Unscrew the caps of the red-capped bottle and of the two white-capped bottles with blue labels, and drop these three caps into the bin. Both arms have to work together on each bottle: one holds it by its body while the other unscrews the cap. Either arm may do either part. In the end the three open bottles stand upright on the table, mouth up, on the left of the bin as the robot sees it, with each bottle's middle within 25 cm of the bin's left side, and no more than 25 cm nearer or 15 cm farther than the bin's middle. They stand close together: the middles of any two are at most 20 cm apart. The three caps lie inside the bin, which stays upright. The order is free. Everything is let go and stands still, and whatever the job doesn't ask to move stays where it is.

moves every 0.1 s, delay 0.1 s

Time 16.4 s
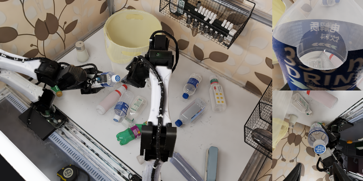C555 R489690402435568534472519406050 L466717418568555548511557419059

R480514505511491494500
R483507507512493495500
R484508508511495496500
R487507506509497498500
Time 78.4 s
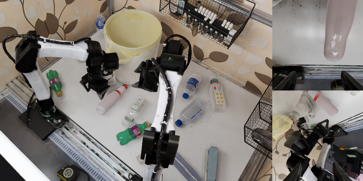C555 R501686396437568538479532408050 L455740412490598482581498442073

R496506493479516512500 L519486489496499492500
R496506493480515512500 L520486489496499493500
R496506493482513511500 L519486490496499492500
R496506493487508508500 L517487492497498492500
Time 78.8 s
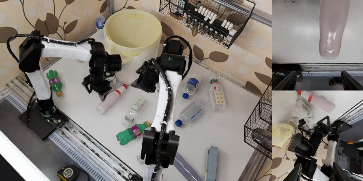C555 R501686396437568538463516409050 L457740410488597479581498441073

R496506493490504506500 L514487494497498491500
R497506493493502504500 L514486496498498491500
R496506493494500504500 L514487496498498491500
R496506493495500503500 L514487497499498491500
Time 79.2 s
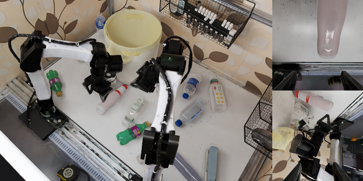C555 R501686396437568538459512410050 L457739409488597478581497442073

R497506493495499503500 L514487497499498491500
R497506493495499503500 L513488497499499491500
R497505494496499502500 L510490498499500493500
R499504496 L507493499500500494500
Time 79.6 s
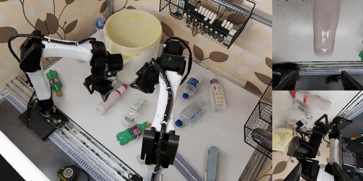C555 R500687394435567535459508409050 L459737408492597477582493443073

R500503498 L505495500500500496500
L502498501
hold
hold
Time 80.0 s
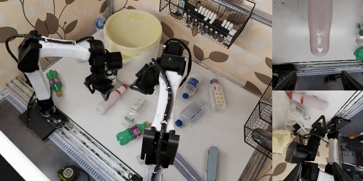C555 R500688394435568534459506409050 L460736408495597476582490443073

hold
L503513502
L506525503
L508539504501500500500
L508550504
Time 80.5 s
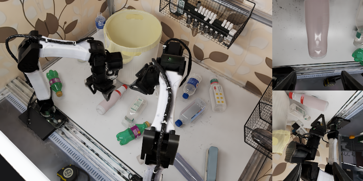C555 R500688394435568534459506409050 L462740409498597477581488443073

L508551505
L509548506
L508540506
L507536505
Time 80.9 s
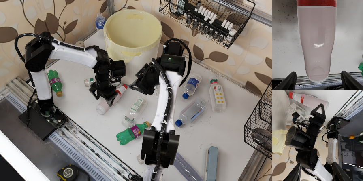C555 R500688394435568534459506409050 L464751409497597477581489443073

L504530504
L501526504
L497520503
L494515502500500503500
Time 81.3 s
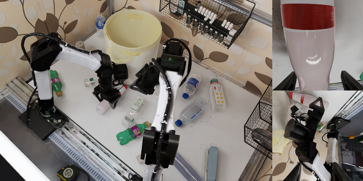C555 R500688394435568534459506409050 L468758410499597477581487443073

L492513502500500504500
L491512501500500505500
L491512501500500505500
L491512501500500505500
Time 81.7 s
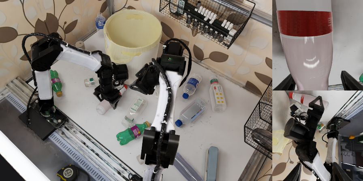C555 R500688394435568534459506409050 L468758410500597478581487443073

L491510501500500505460
L494506502500500503460
L497502502500500501460
L497502502500500501460
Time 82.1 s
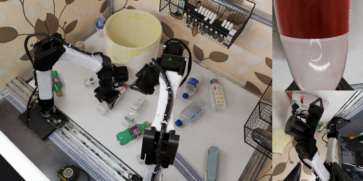C555 R500688394435568534459506409050 L466760410497597477581489443047

L498501501500500501460
L498501500500500501460
L503488496
L508474493
L508474493
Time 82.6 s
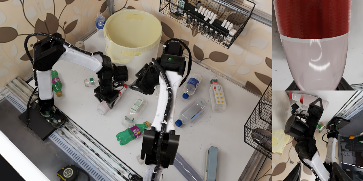C555 R500688394435568534459506409050 L466759410496597476582490443047

L509466487
L504462479
L502454474
L504459480
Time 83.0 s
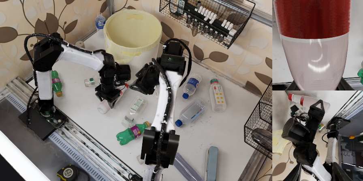C555 R500688394435568534459506409050 L468752406493597477581492442047

L501464486505503494490
L497471489509507492490
L497474493514512489490
L498477499516514487490
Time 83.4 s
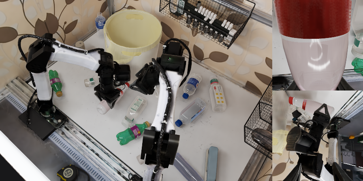C555 R500688394435568534459506409050 L468745402497599483576491436047

L499481506518515487490
L503483510519516486490
L506483511520517484490
L508482512521518483490
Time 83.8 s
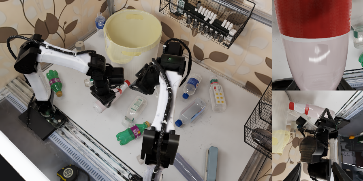C555 R500688394435568534459506409050 L465742403504600499566497425047

L510480513521518483490
L512479513521519482490
L513478513522518482490
L512477513522518482490
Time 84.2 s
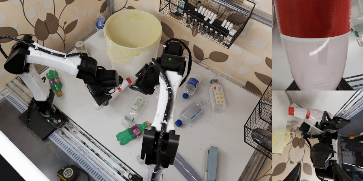C555 R500688394435568534459506409050 L464740407515598516551506414047

L514475512522518482490
L514475513522518482490
L515474512522518482490
L515472511522518482490
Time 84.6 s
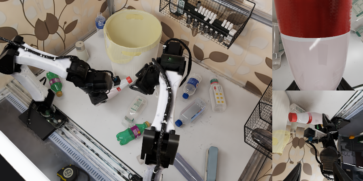C555 R500688394435568534459506409050 L464738410529591530536518408047

L516470509522518482490
L517469508522518481490
L516468507523517481490
L516467506522516481490
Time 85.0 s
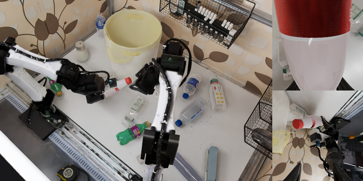C555 R500688394435568534459506409050 L464735413544581540521534408047

L516469503517512484490
L516469502515510484490
L515469501514509485490
L512470500514509484490
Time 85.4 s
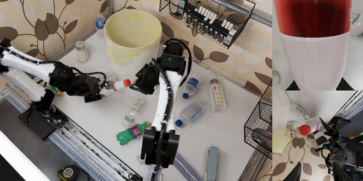C555 R500688394435568534459506409050 L465732414555570545512547412047

L511469500513509484490
L511469500513508484490
L511471499509505486490
L512474498505503488490
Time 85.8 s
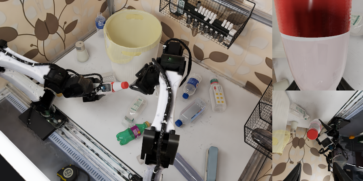C555 R500688394435568534459506409050 L466729415563561548507557418047

L511476498502502489490
L510479497500501489490
L509480497500500490490
L508480497499500490490
